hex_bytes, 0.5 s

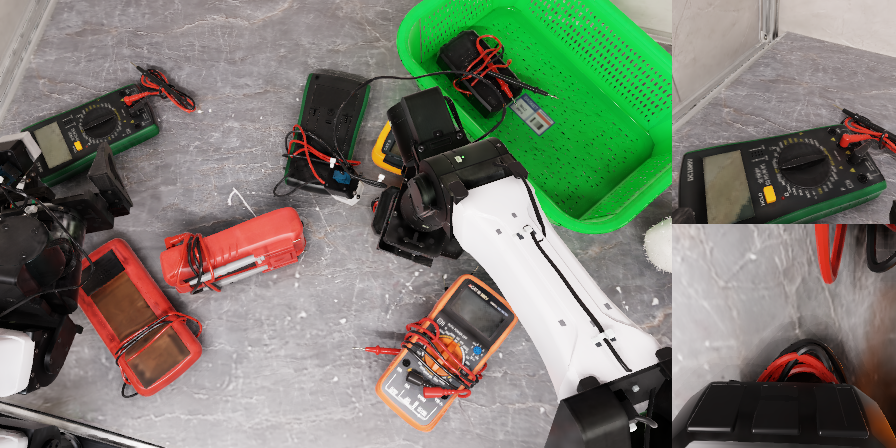R 93 719 221, -11 98 15, 31 -11 94, 67. L -325 660 275, -13 27 95, 98 -9 16, 88. Camera 750, 0 96 29, 100 0 0

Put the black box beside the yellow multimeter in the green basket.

83882B6EF7FE7FE7FF4CE800800800800800800000
